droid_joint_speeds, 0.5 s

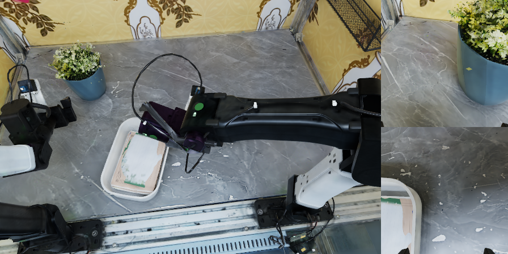R joints 67 90 67 -55 28 80, 195 -43 146, 52 0 -85, -23 -96 -14, 60. L joints 7 82 18 42 0 -1, 365 349 113, 92 12 -37, 14 -99 1, 94. Camera -115 -13 702, 51 -6 -86, -12 -99 0

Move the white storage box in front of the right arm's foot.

[0.11, 0.28, 0.37, -0.13, -0.20, 0.12, 0.36, 0.00, 0.00, 0.00, 0.00, 0.00, 0.00, 0.00]
